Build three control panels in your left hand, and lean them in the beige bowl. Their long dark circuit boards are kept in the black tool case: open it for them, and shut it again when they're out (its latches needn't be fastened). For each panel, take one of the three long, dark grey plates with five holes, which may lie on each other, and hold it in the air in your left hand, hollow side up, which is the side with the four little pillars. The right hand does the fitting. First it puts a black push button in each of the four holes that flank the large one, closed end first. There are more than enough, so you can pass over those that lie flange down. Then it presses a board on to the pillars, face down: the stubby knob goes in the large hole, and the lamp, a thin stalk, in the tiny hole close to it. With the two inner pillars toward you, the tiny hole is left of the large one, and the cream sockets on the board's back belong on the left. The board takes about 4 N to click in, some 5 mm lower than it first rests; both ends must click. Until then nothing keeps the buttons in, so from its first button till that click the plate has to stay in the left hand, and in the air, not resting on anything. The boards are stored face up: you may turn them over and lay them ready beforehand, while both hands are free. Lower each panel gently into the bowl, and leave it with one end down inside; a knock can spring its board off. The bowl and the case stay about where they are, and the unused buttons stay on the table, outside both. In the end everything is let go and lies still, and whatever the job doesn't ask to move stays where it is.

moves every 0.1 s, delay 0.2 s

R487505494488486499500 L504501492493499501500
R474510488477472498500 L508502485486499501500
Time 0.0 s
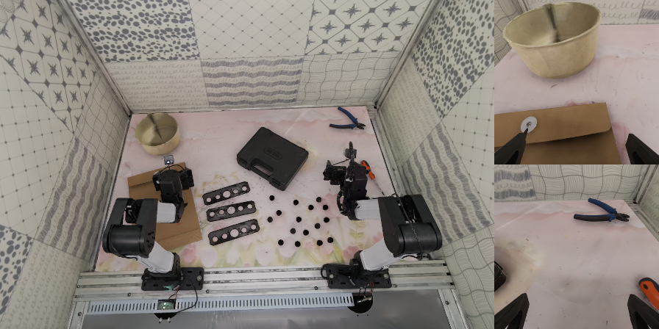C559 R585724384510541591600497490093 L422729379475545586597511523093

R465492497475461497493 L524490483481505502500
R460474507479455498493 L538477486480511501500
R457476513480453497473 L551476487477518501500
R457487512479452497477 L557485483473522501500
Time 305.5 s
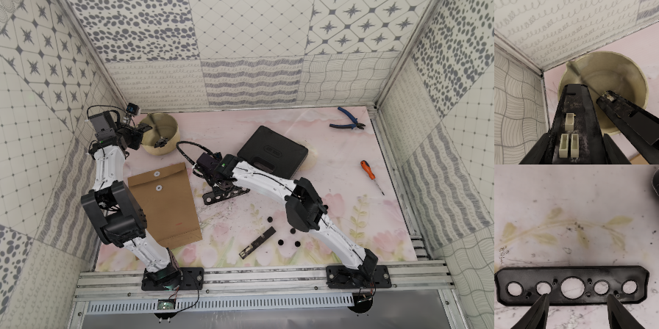C559 R475733363496596528596496529055 L393697404499563578592531476049

R499496500 L501502498
R499496500
R499496500
R499497500
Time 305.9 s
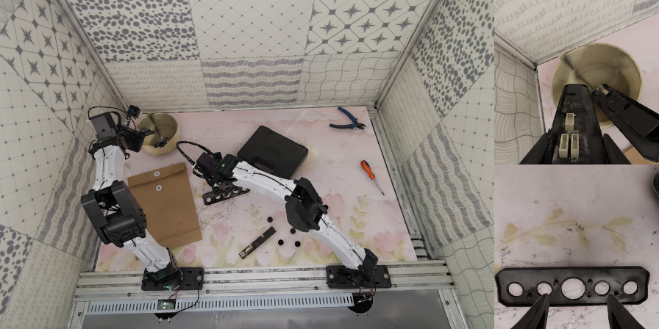C559 R475733363495596528596496529055 L394699402501566575593528475049

R500497500
R500497500
hold
hold
R500502500
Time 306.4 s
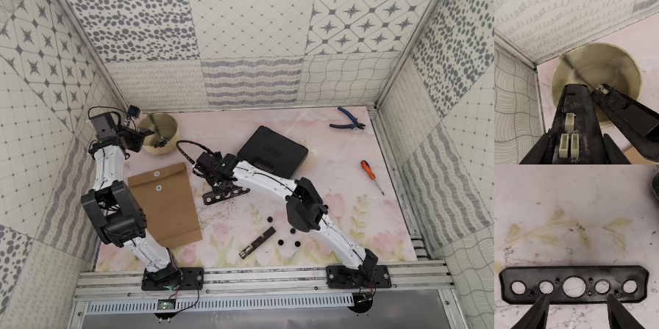C559 R474732363494596528596497529055 L394699402501566575593528475049

R500502500
R500502500
R500502500
R500502500 L500493507510502498490
R500502500 L499487513519503496490
R500502500 L498490511525503492490
R500502500 L498490507528503490490
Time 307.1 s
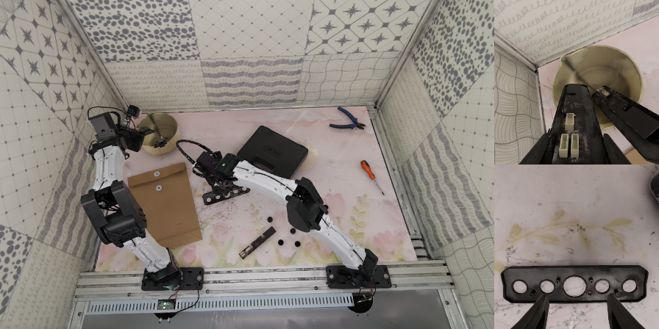C559 R474732363494596528596497529055 L393699403501563577593528475049

R500502500 L497489504530503490490
R500502500 L497484503531503490490
L497489502529503491490
R500502500 L497498500526503491490
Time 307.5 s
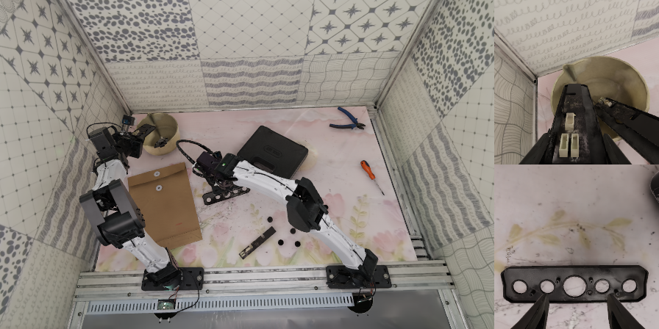C559 R474732363494596528596497529055 L391704403507547588595522480049

R501502500 L498514499517502492490
R501503500 L499526498509501494490
R501503500 L501522499504500496490
R501503500 L502518499502500498490
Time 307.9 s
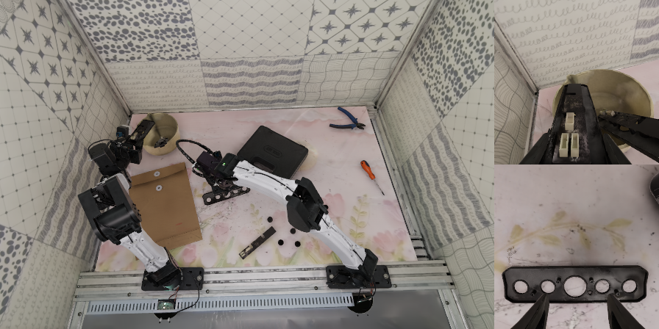C559 R474732364494596528596498529055 L389708402511528595597517484049

R501503500 L502514499
R501503500 L502513498
R501503500 L502512498499500499490
R501502500 L503509497
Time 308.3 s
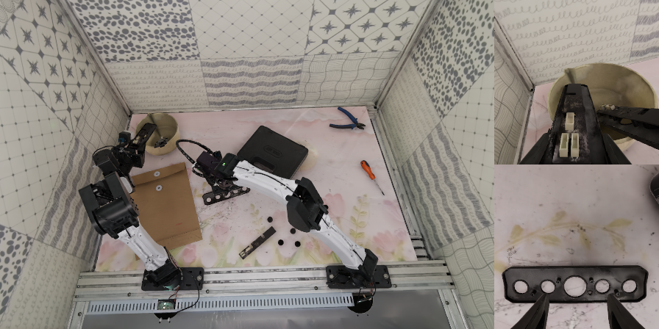C559 R474732364494596528596498529055 L389714402512525596598515484049

R501502500 L502507498
R501503500 L502507498
R501502500 L502508498
R501502500 L502508498
R501502500 L502508498499500498516
R501502499 L502508498498500498516
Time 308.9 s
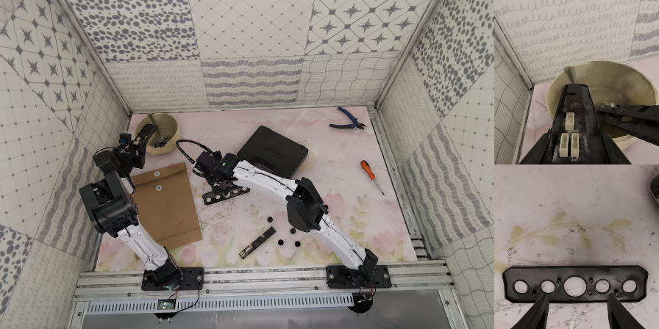C559 R474732364494596528596498529055 L389715402512525596598515484049

R500502499 L502508497498500498514
R500502500 L502508497
R501502500 L502508498
L501505499
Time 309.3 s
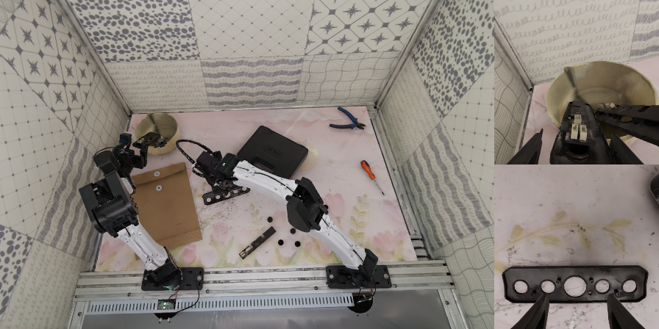C559 R474732364494596528596498529055 L389715402512525596597515484063

L501503499
R500502500 L501501499
L501500495
L502498491499501499500
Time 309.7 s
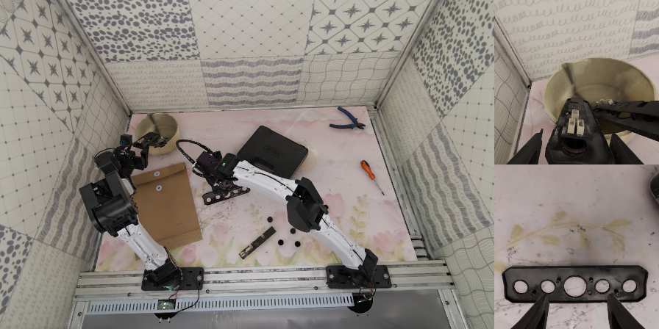C559 R474732363494596528596497529055 L390717402512526596598514484063

L501493483498501499500
L500484477499502499500
L499470473
L499462473
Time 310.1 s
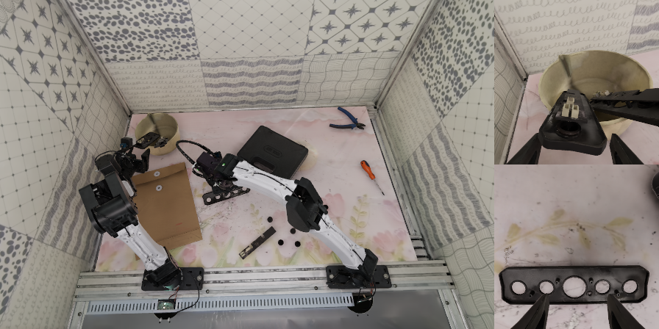C559 R474732363495596528596497529055 L390719398513529595598510483063

L498464477503501503500
L498470480503500504500
L500483487501501503500
L502490492
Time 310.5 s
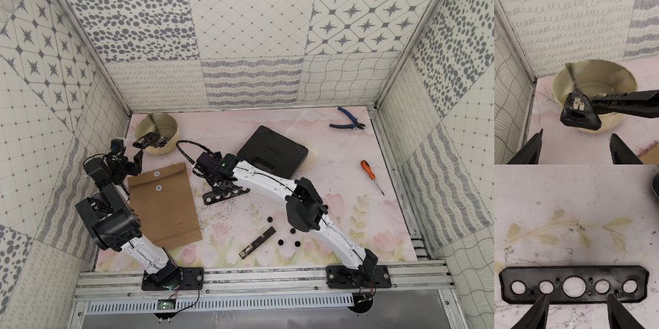C559 R474732363495596528596497529055 L388709391512526596598511484063

L503493496
L502493497
L501491498501501503500
L501491498501501503500
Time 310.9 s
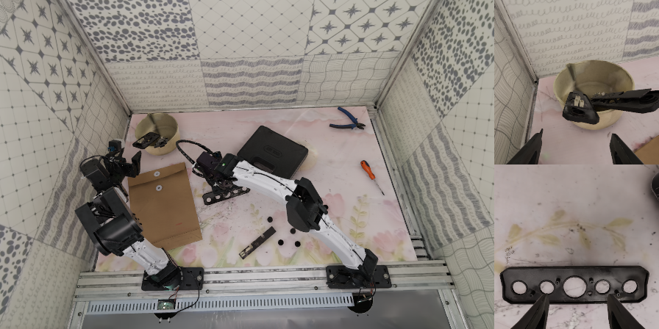C559 R474732363494596528596497529055 L388708389512527595598510484063

L501491499502500503500
L500493499
L500497500
hold
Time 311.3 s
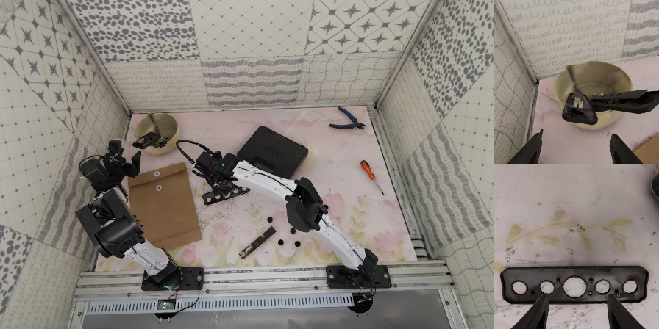C559 R474732363494596528596497529055 L388706388513527596598512484063

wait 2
R495509502502499503500
R489518503503498506500
R494525501501498503500
R498520499500499500500
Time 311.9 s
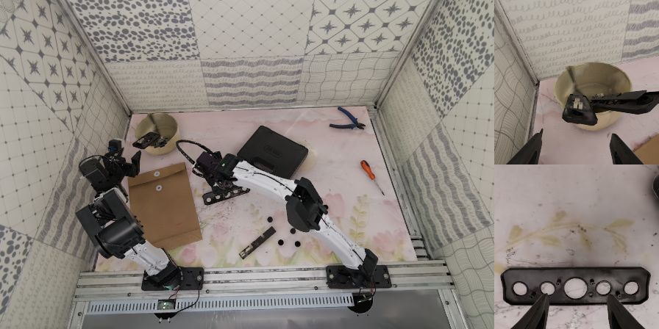C559 R474734364494596528596497529055 L388706388513526596598513484063

R496507501
R498505500
R498505500
R499504500
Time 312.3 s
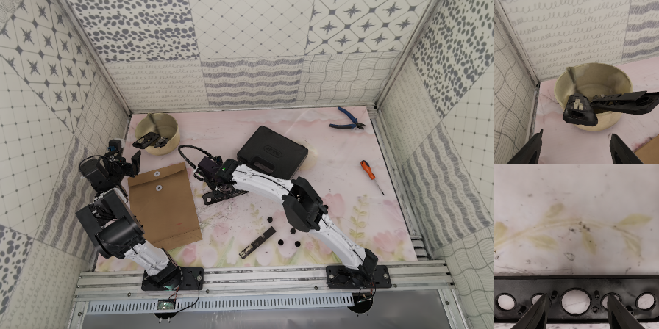C559 R474740363494596527595497530055 L388705388512526596598513484063

R498504500
R498504500
R499504500
R499503499
R500502499
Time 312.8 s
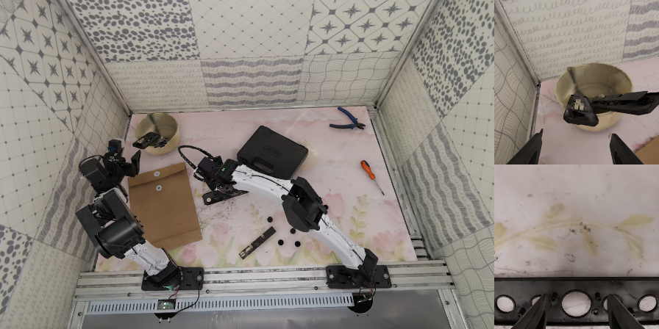C559 R474740363494596528595498530055 L388705388512526596598514484063

R501502498
R502502498
R502502498
R501501498
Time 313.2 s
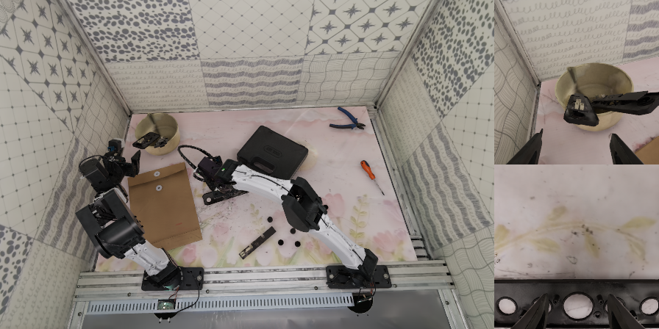C559 R473740364493596528595498530055 L388705388512526596598514484063

hold
hold
hold
hold
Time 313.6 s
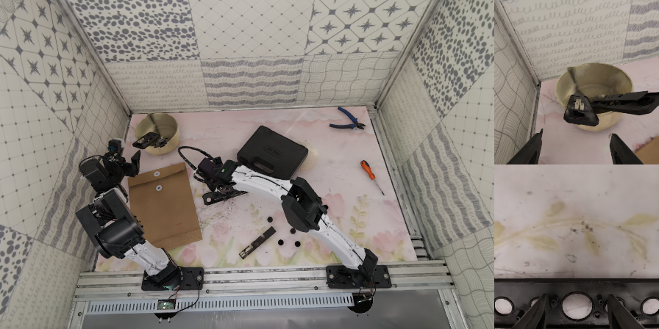C559 R474741363494596528595497530055 L388705388512526596598514484064

hold
R501501501
R501502501
R501503501
R500502501
R499500502500500500495
R499500502500500500495
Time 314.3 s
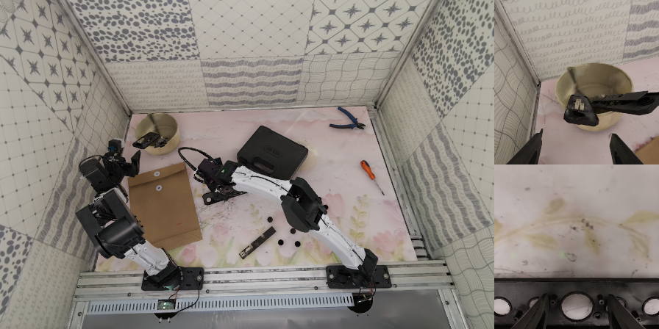C559 R474742363494596527595497530055 L388705388512526596598514484064

R500500502500500500492
R500500502500500500492
R500500502500500500492
R500500501500500500492
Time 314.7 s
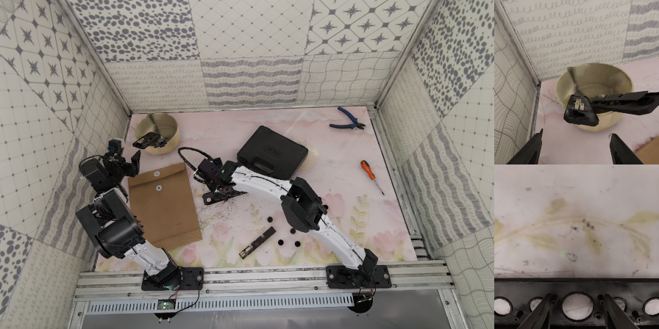C559 R474742363494596527595497531047 L388705388512526596598514484064

R500500502500500500495
R500500501500500500495
R500500501500500500506
hold
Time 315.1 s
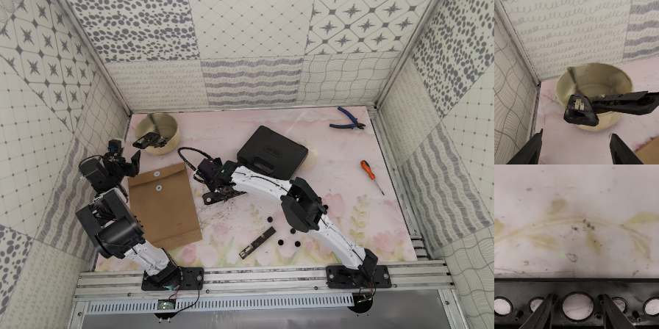C559 R473742363494596527595497531046 L388705388512526596598514484064

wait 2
R500492500500500501500 L514502492498503499500
R501484499501500502500 L528505484496507499500
R500470499502499505500 L547504473495510499500
R500456499503498507500 L560499468496513500500
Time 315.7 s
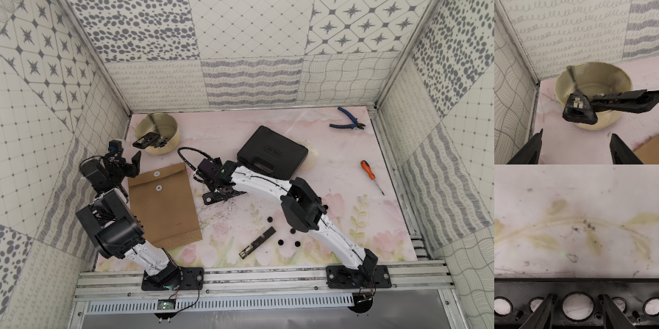C559 R473742363494596527595497531046 L389707387512527595598512484064

R516445494503494507500 L568498465496515500500
R531436489503491508500 L567500464495515499500
R546436484501489507500 L565504463494514499500
R550440486501488508500 L565506462493513498500
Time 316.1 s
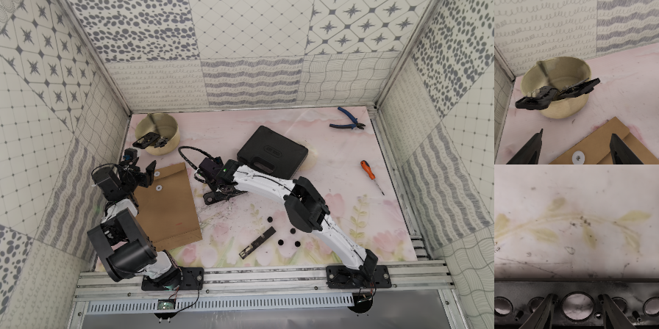C559 R477737361493596527594497534046 L407707377522531593596511473064

R551452486501488508500 L563508462492512499500
R553463482501487508500 L560508463492510499500
R555471478501485508500 L556509465491508500511
R556474477501485509500 L554510466491506500511
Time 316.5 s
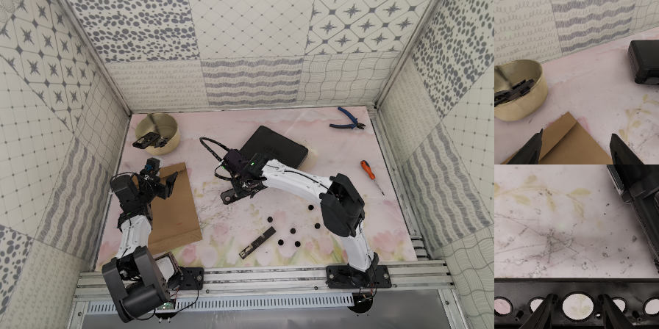C559 R495723357489596525591500542046 L428706366536533587590510459064

R557475477502485510500 L551509468491505500507
R557476478502486510500 L548509469492503500500
R547480482502491509500 L547506471493502500500
R537483487502495508500 L547504473494501500500
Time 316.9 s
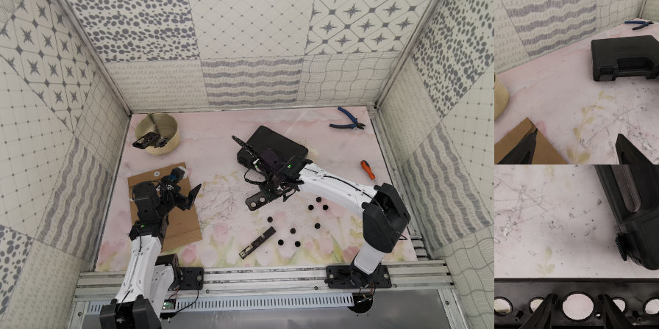C559 R517717350483596522586503551046 L449705355548536580583511446074

R518489490501496506500 L549500475496501499500
R507494491500496504500 L549499476496501498500
R500495492500496504500 L551495476498502497500
R500496492500498504500 L553491478499503496500
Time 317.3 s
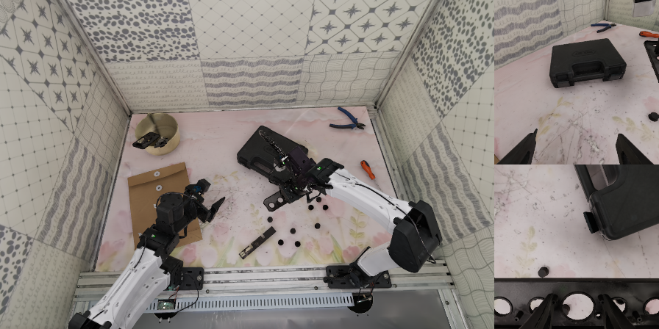C559 R529713348478595523584506554046 L471704343560537571574509433075

R500496492500498503500 L561477479503505491500
R500495493500499503500 L568461480506507484500
R499494495501499503500 L562445489515507471500
R499495497 L553437498521506461500
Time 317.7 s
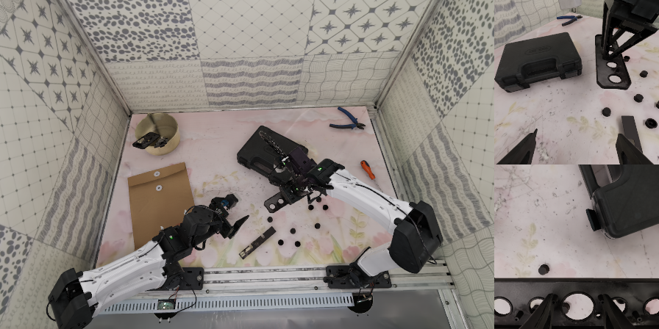C559 R529714347478595522583507555046 L492708330569542558562507422075

R499498498 L533452507523502460500
L520467508522501464500
L512494508515500478500
L508515507509500490500
